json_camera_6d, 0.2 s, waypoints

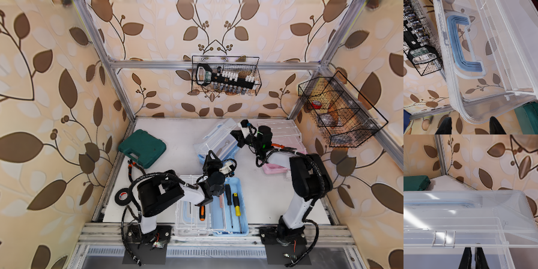R 170 -10 923, -74 -37 56, 66 -57 50, 0. L 40 101 824, -14 -76 63, -30 64 71, 34. Camera 882, 0 -64 -77
{"right": {"position": [0.170, -0.010, 0.923], "rotation": [-0.133, -0.732, -0.668, 0.655, -0.571, 0.495], "gripper": 0.000}, "left": {"position": [0.040, 0.101, 0.824], "rotation": [0.945, 0.088, 0.314, -0.296, 0.638, 0.711], "gripper": 0.034}}

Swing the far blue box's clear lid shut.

{"right": {"position": [0.170, -0.010, 0.923], "rotation": [-0.133, -0.732, -0.668, 0.656, -0.570, 0.494], "gripper": 0.000}, "left": {"position": [0.049, 0.097, 0.801], "rotation": [0.987, 0.011, 0.163, -0.136, 0.604, 0.785], "gripper": 0.034}}
